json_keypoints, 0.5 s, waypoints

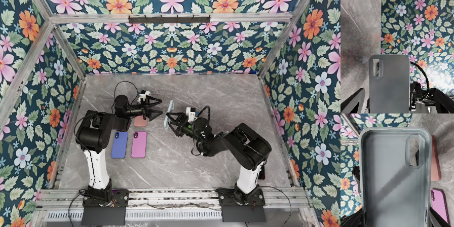R 335 15 145, 55 83 -9, -9 -5 -99, 74. L 397 64 159, 14 -99 -1, 6 -1 100, 94. Camera -121 10 970, 51 0 -86, -1 -100 -1
{"right": {"points": [269.7, -84.3, 156.6, 339.6, 18.0, 192.2, 331.3, 12.9, 98.5]}, "left": {"points": [379.7, 182.9, 160.6, 400.3, 63.8, 215.8, 393.7, 64.5, 101.9]}}

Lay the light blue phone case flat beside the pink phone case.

{"right": {"points": [271.2, -80.4, 168.8, 338.1, 20.5, 204.3, 336.0, 19.2, 126.2]}, "left": {"points": [379.1, 182.6, 164.5, 396.4, 63.4, 221.2, 393.9, 63.9, 106.1]}}
